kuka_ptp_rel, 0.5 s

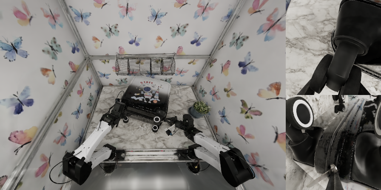R joints 17 58 13 17 -33 -105, 241 -131 124, 55 74 -38, 24 29 93, 0. L joints -23 61 51 -43 -19 -22, 277 243 191, 65 7 -75, 10 -100 -2, 59. Camera -116 65 897, 63 0 -78, -1 -100 0

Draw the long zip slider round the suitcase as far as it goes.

R: PTP_REL {A1 13.22, A2 -5.48, A3 -0.08, A4 -4.94, A5 18.55, A6 6.78}
L: PTP_REL {A1 -0.13, A2 -0.35, A3 -0.36, A4 0.37, A5 -0.20, A6 -0.03}
L: GRIP(23.7)
